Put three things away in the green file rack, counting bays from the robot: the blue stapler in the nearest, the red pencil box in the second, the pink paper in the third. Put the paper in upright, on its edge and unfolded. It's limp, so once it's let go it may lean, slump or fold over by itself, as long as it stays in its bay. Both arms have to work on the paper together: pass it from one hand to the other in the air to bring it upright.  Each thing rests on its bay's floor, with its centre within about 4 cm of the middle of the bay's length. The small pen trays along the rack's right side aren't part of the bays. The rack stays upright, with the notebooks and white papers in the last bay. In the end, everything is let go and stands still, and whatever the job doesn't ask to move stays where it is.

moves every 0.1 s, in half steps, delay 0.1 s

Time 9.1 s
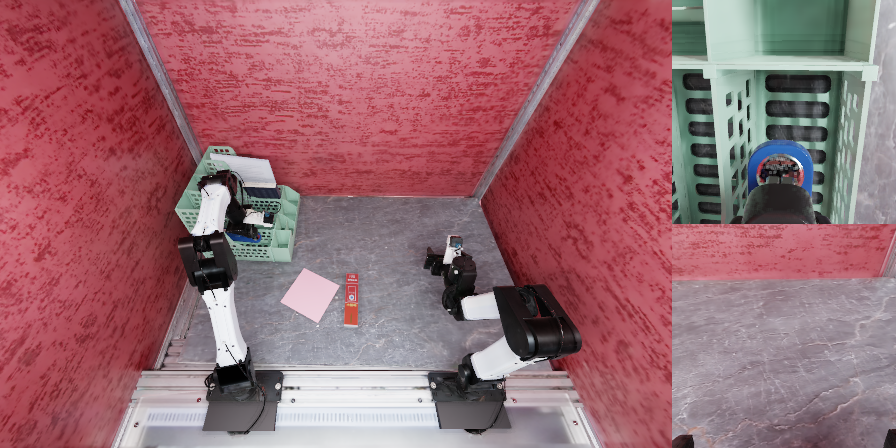C551 R595696379513529595599495488088 L427692394518598510497511401029

hold
hold
hold
hold
hold
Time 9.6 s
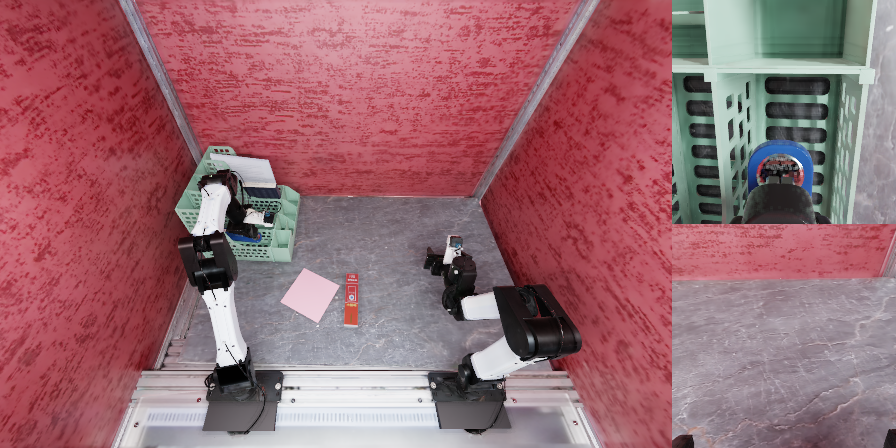C551 R595696379513529595599495488088 L427692393518598510497511401029

L498504501
L498504501
L500506500
L501524502
L504542505495500497490
L504560507492500496490
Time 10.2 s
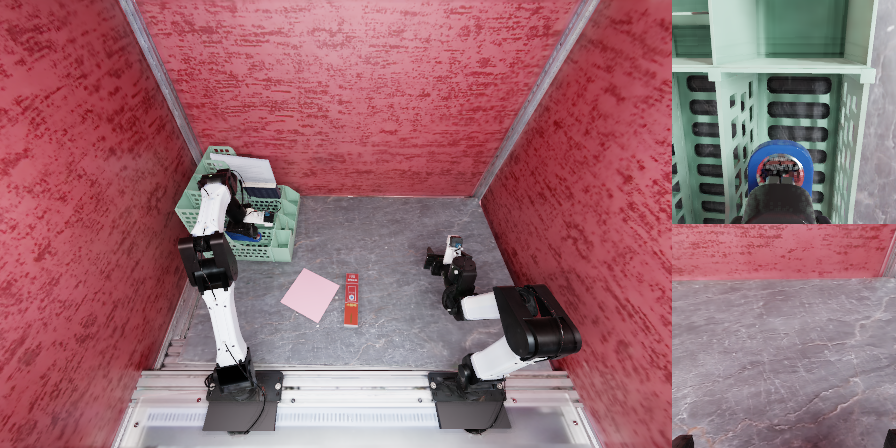C551 R595696379513529595599495488088 L427692394518598510497511401029

L504572507490500495490
L504588507486500494490
L505600503484500495490
L504592499486500496490
